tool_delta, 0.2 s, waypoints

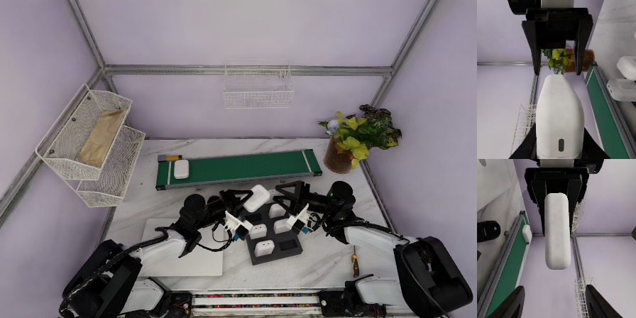R 138 659 399, -96 1 27, -1 -100 2, 61. L 41 657 387, 89 1 45, -1 100 -1, 27. Camera 887, 1 77 64, 100 -1 0

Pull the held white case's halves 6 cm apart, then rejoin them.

R510500523500495500499 L500500500500500500485
